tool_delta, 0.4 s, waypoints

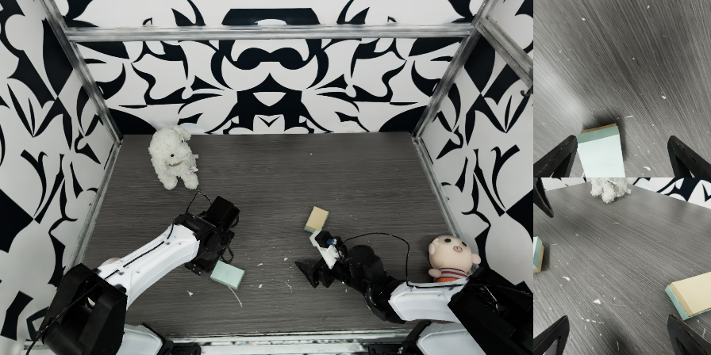R 128 808 355, -66 43 61, 67 -2 74, 91. L -137 810 351, -6 97 25, 48 -19 86, 83. Camera 876, 1 80 60, 100 -1 0

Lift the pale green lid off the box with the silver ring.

R527451518525507490500 L460486492511480486492
